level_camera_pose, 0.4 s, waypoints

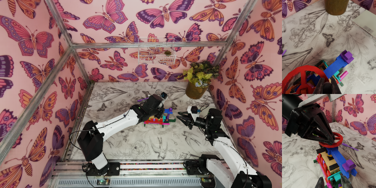R 226 671 373, -86 16 48, 48 -1 88, 23. L 119 675 431, 54 64 55, 71 0 -70, 13. Camera 885, -1 78 63, 100 2 0
R557668343414516548548499588023 L530669358554564555571500430013

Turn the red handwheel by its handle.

R557668343414516548548499587023 L529668357554564555571499430007
